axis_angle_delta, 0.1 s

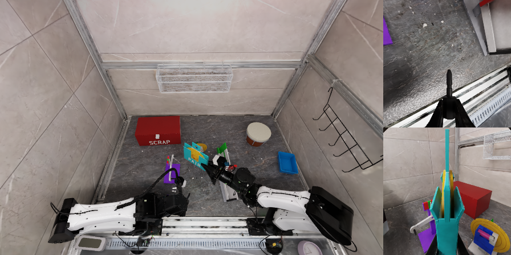R 226 2 223, 57 82 0, 82 -57 -3, 17. L 84 94 117, 35 -48 -81, -31 -87 38, 15. Camera -116 60 901, 64 0 -77, 0 -100 0

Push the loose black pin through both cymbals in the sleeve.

right position: 0.0 0.0 0.0; gripper: 0.0
left position: -0.5 0.1 2.3; rotation: -0.73 0.39 -0.57 13.9; gripper: 0.0
